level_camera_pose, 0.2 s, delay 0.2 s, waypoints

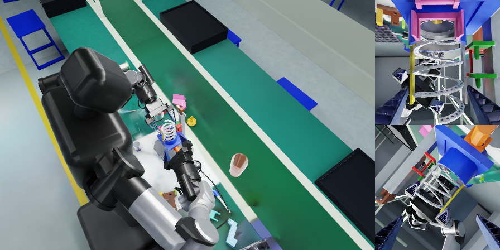R -65 976 520, -29 29 91, -63 66 -41, 102. L -92 986 608, 53 49 -69, 79 0 61, 83. Camera 1228, 0 84 53, 100 0 0
R484744380471529591437566459102 L477746402553549431579500561083

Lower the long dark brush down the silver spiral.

R483744377471529591437566459062 L476746403553549431579500561083
